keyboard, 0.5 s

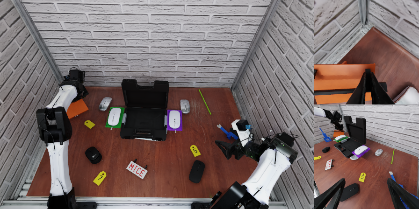R 291 638 355, -56 41 72, 79 1 61, 92. L -467 796 709, -40 80 45, 76 1 66, 11. Camera 881, 1 77 63, 100 -2 0

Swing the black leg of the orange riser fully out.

L> d7 r20 s8 x11
